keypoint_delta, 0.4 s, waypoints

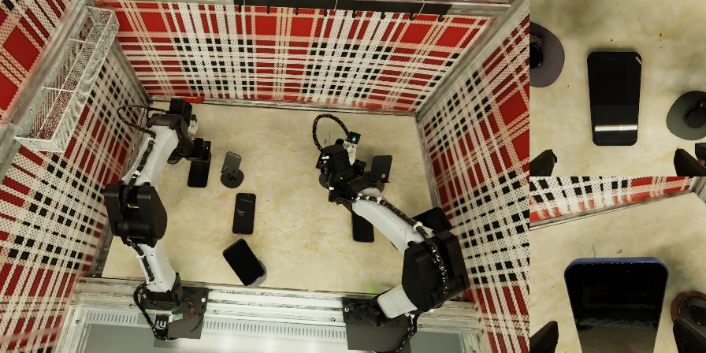R 258 768 428, 30 57 77, 93 0 -36, 92. L -235 802 449, 2 98 18, 100 -1 -6, 93. Camera 915, 1 91 42, 100 -1 0

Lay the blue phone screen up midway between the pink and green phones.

R506511513492503499501503499 L500500500504500500495500500
